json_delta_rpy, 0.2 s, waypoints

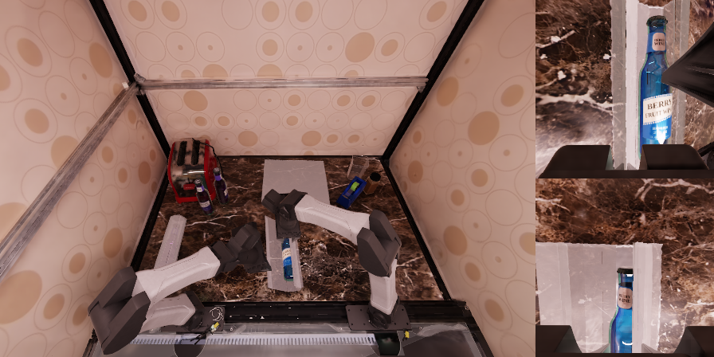R 241 -17 71, 21 -3 -98, 5 -100 4, 33. L 140 55 63, 27 -55 -79, 4 -82 57, 3. Camera -125 62 876, 64 -1 -77, -1 -100 0

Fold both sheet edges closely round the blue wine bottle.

{"right": {"position": {"x": 4.2, "y": 29.6, "z": 10.1}, "rotation": {"roll": 1.5, "pitch": -2.0, "yaw": -1.1}, "grip": 0.43}, "left": {"position": {"x": 0.6, "y": 3.2, "z": -1.8}, "rotation": {"roll": -0.4, "pitch": -0.3, "yaw": 0.0}, "grip": 0.00}}
